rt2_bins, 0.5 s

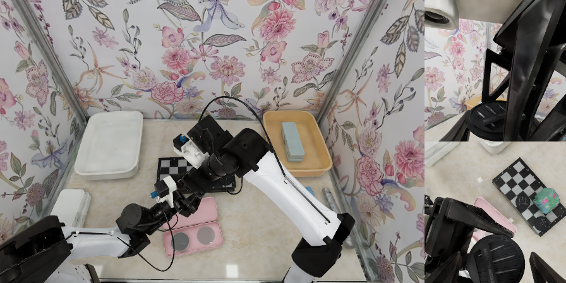R 236 -17 311, 29 39 -88, 80 -60 0, 80. L 235 -15 294, 55 -75 37, -80 -59 0, 60. Camera -128 -48 898, 64 -1 -77, 0 -100 1

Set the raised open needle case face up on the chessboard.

0 128 128 128 127 127 128 124 128 128 128 128 128 128 111
